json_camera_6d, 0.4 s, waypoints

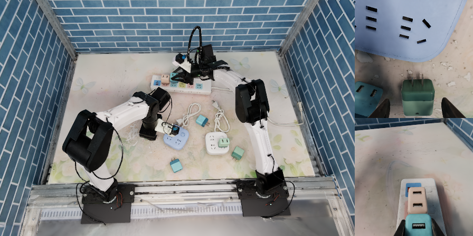R -15 -201 1021, -90 12 41, 10 -88 47, 26. L -108 63 931, -1 46 89, -23 86 -45, 59. Camera 901, 1 -46 -89
{"right": {"position": [-0.015, -0.201, 1.021], "rotation": [-0.416, -0.461, -0.784, 0.098, -0.880, 0.465], "gripper": 0.026}, "left": {"position": [-0.108, 0.063, 0.931], "rotation": [0.973, 0.210, -0.098, -0.231, 0.861, -0.454], "gripper": 0.059}}

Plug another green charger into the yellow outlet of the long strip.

{"right": {"position": [-0.017, -0.203, 1.019], "rotation": [-0.408, -0.456, -0.791, 0.086, -0.882, 0.464], "gripper": 0.000}, "left": {"position": [-0.110, 0.075, 0.948], "rotation": [0.973, 0.210, -0.091, -0.229, 0.863, -0.450], "gripper": 0.060}}
